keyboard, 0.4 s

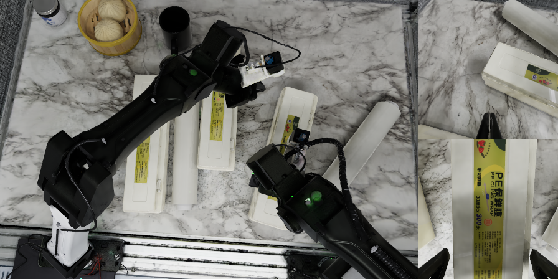R 166 686 64, 11 94 33, 96 -1 -28, 92. L 116 649 263, 74 66 10, 15 -1 -99, 0. Camera 780, 0 98 21, 100 0 0

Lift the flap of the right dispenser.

R> f1 s1 x2
